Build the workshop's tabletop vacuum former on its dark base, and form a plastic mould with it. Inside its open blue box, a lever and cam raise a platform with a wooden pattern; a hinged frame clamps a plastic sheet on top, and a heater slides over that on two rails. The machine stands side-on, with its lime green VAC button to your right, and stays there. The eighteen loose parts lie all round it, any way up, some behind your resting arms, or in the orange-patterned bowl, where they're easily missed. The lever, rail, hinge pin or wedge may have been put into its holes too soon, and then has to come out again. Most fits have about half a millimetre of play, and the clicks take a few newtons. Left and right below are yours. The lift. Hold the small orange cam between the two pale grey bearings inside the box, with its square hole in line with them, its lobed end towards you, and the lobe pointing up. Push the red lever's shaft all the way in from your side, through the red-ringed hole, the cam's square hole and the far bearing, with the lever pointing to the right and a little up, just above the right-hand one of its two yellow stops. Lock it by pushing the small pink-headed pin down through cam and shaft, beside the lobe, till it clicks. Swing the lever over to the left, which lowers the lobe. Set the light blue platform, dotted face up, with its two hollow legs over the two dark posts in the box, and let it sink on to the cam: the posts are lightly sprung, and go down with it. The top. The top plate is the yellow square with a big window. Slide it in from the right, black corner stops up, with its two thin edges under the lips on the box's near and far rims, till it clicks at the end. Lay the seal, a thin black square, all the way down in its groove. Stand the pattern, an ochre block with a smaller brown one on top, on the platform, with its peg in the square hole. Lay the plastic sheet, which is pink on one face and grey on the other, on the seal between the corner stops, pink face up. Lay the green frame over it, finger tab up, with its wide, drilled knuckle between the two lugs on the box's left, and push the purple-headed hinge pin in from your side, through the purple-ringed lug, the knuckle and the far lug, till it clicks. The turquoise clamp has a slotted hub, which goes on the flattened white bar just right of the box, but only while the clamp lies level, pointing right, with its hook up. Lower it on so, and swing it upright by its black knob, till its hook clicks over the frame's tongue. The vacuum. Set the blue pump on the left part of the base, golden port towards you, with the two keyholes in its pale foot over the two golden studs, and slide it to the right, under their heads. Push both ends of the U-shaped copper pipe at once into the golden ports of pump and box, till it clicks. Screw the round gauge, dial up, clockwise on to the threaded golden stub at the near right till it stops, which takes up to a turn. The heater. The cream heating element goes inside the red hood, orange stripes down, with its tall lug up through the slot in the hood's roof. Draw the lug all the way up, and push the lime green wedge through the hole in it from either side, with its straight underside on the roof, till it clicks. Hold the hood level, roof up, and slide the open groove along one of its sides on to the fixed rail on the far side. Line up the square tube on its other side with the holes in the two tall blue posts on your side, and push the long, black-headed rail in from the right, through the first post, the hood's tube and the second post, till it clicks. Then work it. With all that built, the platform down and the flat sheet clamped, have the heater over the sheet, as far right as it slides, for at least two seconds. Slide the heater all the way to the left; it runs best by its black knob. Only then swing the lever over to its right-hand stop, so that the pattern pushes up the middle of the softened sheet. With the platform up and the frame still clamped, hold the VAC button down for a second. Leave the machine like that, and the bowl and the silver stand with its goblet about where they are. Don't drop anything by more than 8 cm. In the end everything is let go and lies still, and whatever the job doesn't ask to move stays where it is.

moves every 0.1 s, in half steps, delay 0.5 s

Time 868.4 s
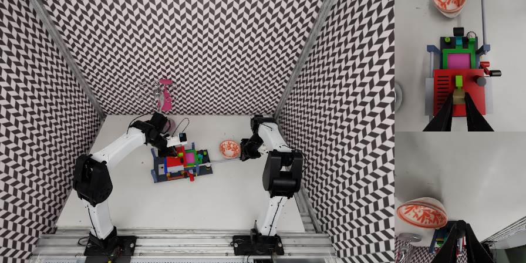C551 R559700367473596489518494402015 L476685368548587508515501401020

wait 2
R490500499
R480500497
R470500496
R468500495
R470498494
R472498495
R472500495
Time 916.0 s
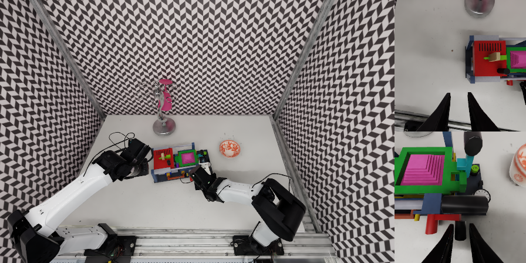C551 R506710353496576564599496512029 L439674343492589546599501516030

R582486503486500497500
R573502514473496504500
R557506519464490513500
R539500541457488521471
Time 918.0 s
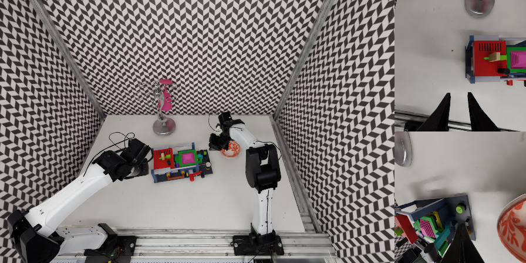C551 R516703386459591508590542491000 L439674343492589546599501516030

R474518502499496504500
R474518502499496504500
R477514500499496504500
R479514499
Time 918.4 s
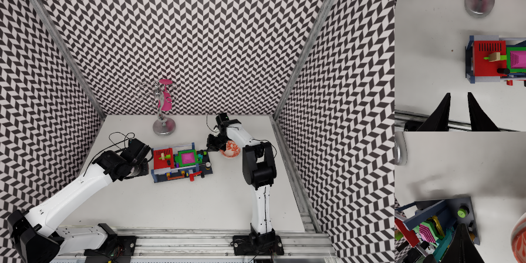C551 R513707386457590503590543489000 L439674343492589546599501516030

R482514496
R483516494
R484518492497496503500
R484518490497496503500
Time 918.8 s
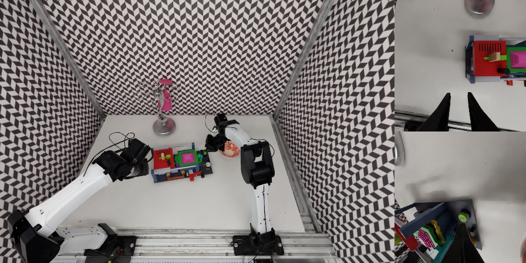C551 R512709387457590503590543489000 L439674343492589546599501516030

R485518488495496502500
R486516487495494502500
R486516487495494502500
R486516487495494502500
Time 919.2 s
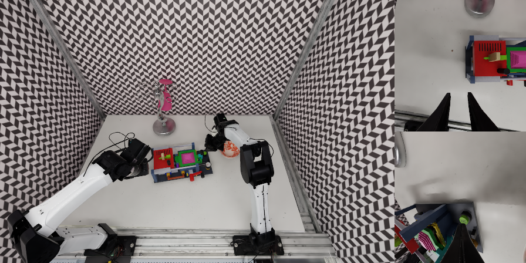C551 R511709388457590504589543489000 L439674343492589546599501516030

R487512487497496503500
R492508491
R498504493
R501502496
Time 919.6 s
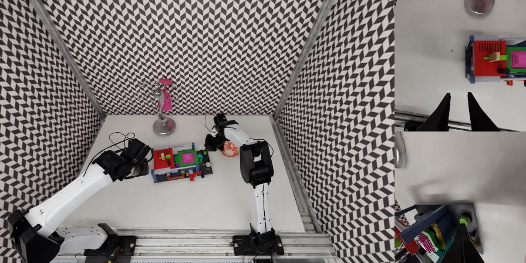C551 R511710388457590504589544489000 L439674343492589546599501516030

hold
hold
hold
hold
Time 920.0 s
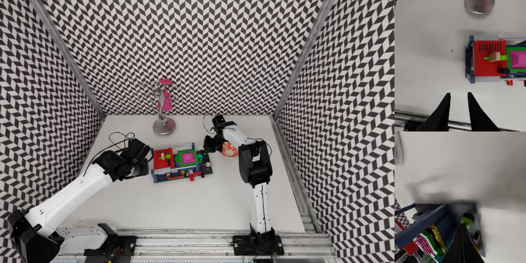C551 R509711387455590502589544489000 L439674343492589546599501516030

R502496501
R502496501
R503500503
R505502504
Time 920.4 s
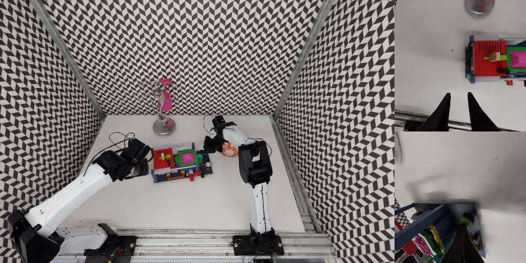C551 R509712387455589502589545489000 L439674343492589546599501516030

R505506504
R503510503
R504512501
R501514503
R504514501
R504516501
R506520500
R505522498497500497500
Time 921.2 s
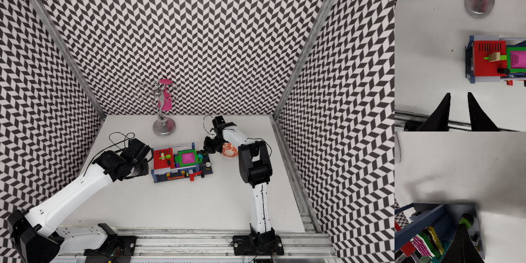C551 R509713387455589502589545490000 L439674343492589546599501516030

R507520498
R507518498
R507518498
R507518498
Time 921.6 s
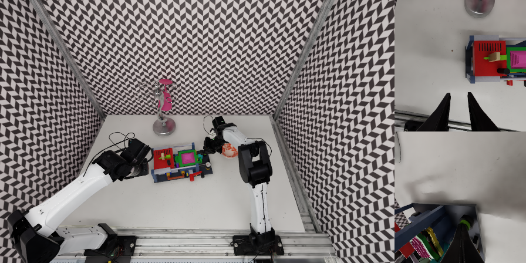C551 R509713387455589502589545491000 L439674343492589546599501516030

R507518498
R507518498
R507518498
R507514498
R507512498
R505512498
R505512498
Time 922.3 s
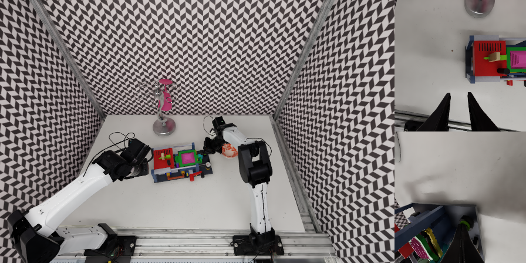C551 R509714387454589502589546491000 L439674343492589546599501516030

R505510498
R505510498
R505510498
R505510498
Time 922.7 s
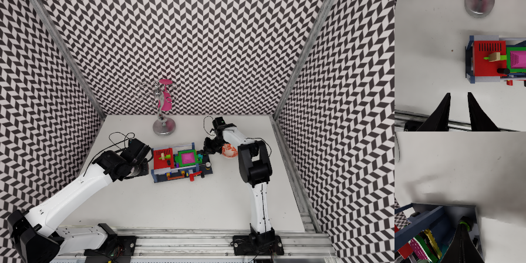C551 R509714387454589502588546491000 L439674343492589546599501516030

R505510498
R505510498
R505510498
R505510498
R505510498
R505510498
R503510497
R505510498
R505510498
R505510498
R503500499
R502490501498500499500
R504472499
R506454500
R518426496
R530402491
R553378476504502501530
R568354462508500503530
R548364466511498506520
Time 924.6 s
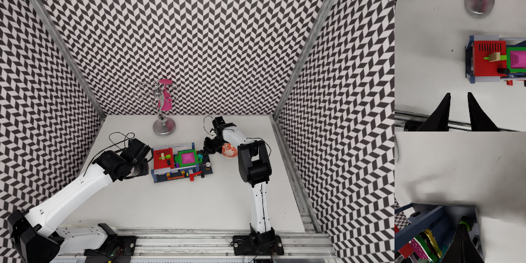C551 R509714387454589501588546491000 L439674343492589546599501516030

R548368457514496507500
R549382445513496506500
R540402446510496508500
R528414457510496508500
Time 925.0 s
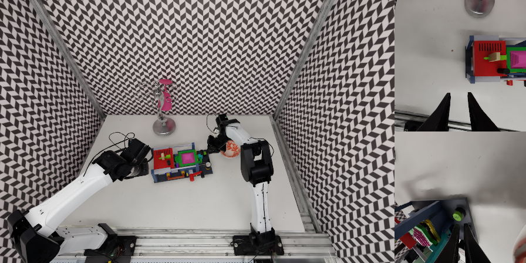C551 R515709385458591497590542487019 L439674343492589546599501516030

R512428472510496508500
R502438475510496508500
R500438477510496508500
R503436478512498508500
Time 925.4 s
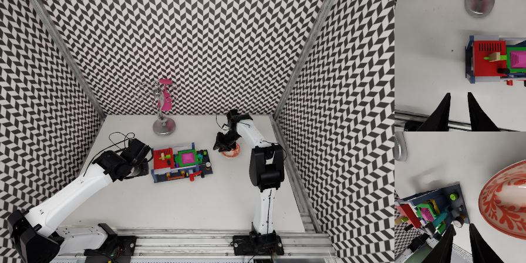C551 R525697380458591498590541487029 L439674343492589546599501516030

R505432480514500509500
R500434483514500509500
R494438487514500509500
R491442490514498509500
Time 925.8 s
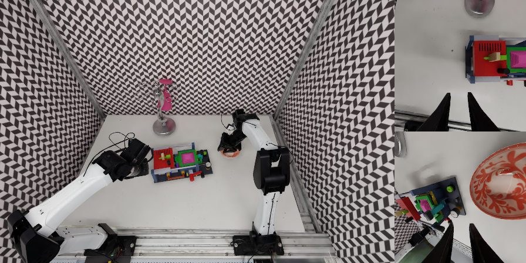C551 R529694376459591497591541488029 L439674343492589546599501516030

R491444490512498508500
R490444492512498508500
R490444492512500508500
R489446494512500508500
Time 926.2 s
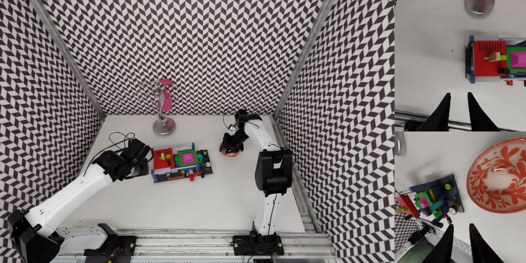C551 R531692375459591497591540488029 L439674343492589546599501516030

R491456497510500508500
R494474500506500506500
R496494501
R499502504
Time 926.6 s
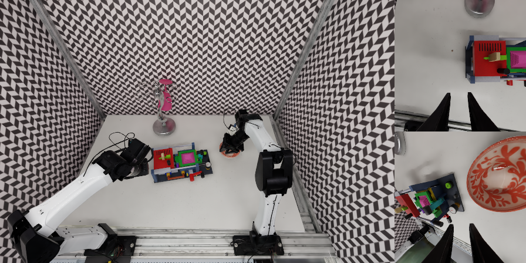C551 R531691374459591497591541488029 L439674343492589546599501516030

R501504504
R501504504
R501504504
R501504504
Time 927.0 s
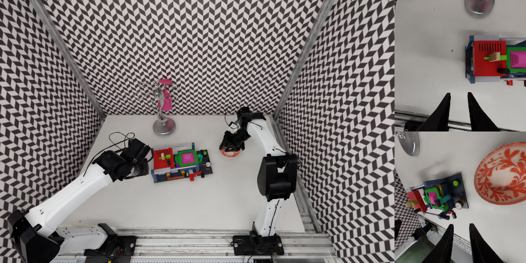C551 R530685373455590501589544490029 L439674343492589546599501516030

R501504504
R501504504
R501504503
R501504503
R501504503
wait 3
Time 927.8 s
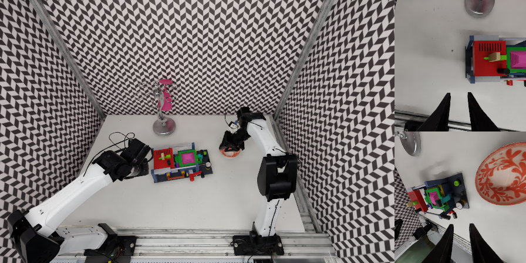C551 R530685373455589502589545491029 L439674343492589546599501516030

hold
hold
hold
hold
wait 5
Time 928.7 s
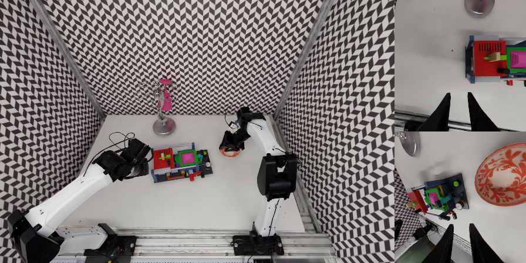C551 R530685373455589502589545490029 L439674343492589546599501516030

done
